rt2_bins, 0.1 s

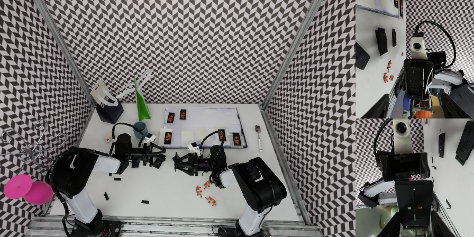R 253 -27 131, 1 100 -9, -8 -9 -99, 38. L 290 46 136, 5 -99 -9, 5 -9 99, 72. Camera -102 -61 881, 64 5 -77, 6 -100 -2

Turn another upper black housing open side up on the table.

0 127 130 129 131 128 128 160 127 128 128 125 129 128 60
